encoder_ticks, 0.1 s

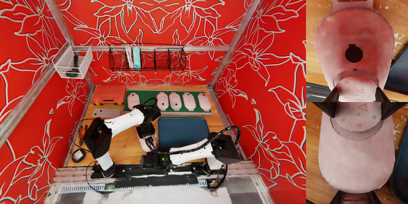R joints 90 99 58 -34 33 63, 92 41 58, 55 23 -81, 39 -92 0, 37. L joints -49 96 73 -69 5 -68, 182 77 96, -8 -3 -100, 34 -94 0, 49. Camera -150 61 856, 63 -4 -78, -3 -100 2
3075,3174,2712,1664,2428,2764,37,1496,3142,2878,1266,2100,1274,49

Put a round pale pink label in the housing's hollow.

3075,3174,2712,1664,2428,2764,24,1490,3139,2880,1260,2093,1262,42
